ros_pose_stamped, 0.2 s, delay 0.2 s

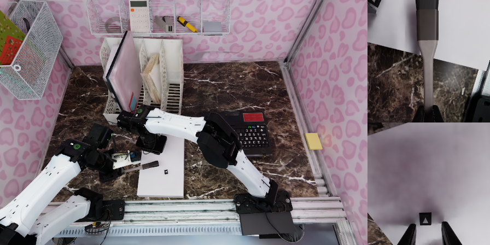R 209 90 60, -1 -2 -100, -31 -95 2, 29. L 121 205 91, 4 -29 -95, -98 -19 2, 10. Camera -137 -27 875, 50 0 -87, -4 -100 -2
right_pose: {position: {x: 0.2086, y: 0.0897, z: 0.0598}, orientation: {x: 0.987, y: -0.157, z: -0.005, w: 0.010}}
right_gripper: {position: 0.0288}
left_pose: {position: {x: 0.1213, y: 0.2047, z: 0.0914}, orientation: {x: 0.765, y: -0.627, z: 0.111, w: 0.102}}
left_gripper: {position: 0.0097}

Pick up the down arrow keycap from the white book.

right_pose: {position: {x: 0.2107, y: 0.0927, z: 0.0475}, orientation: {x: 0.987, y: -0.160, z: -0.003, w: 0.004}}
right_gripper: {position: 0.0300}
left_pose: {position: {x: 0.1213, y: 0.2046, z: 0.0914}, orientation: {x: 0.764, y: -0.627, z: 0.111, w: 0.102}}
left_gripper: {position: 0.0000}
